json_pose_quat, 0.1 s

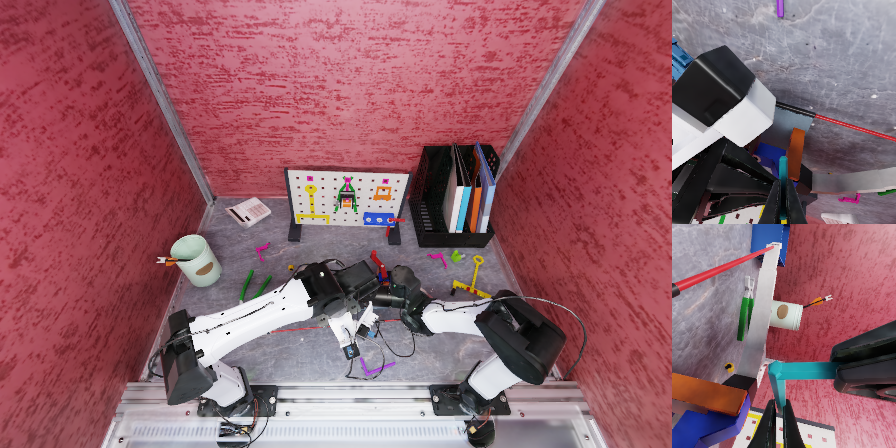R 236 42 155, 15 98 -16, -12 18 98, 5. L 175 42 183, 27 -13 -96, -30 93 -21, 6. Camera -111 64 879, 63 -2 -77, -1 -100 2
{"right": {"position": [0.236, 0.042, 0.155], "rotation": [0.098, 0.003, 0.761, 0.641], "gripper": 0.005}, "left": {"position": [0.175, 0.042, 0.183], "rotation": [0.122, -0.165, 0.975, -0.086], "gripper": 0.006}}

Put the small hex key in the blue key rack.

{"right": {"rotation": [0.098, 0.002, 0.761, 0.641], "gripper": 0.020}, "left": {"gripper": 0.000}}
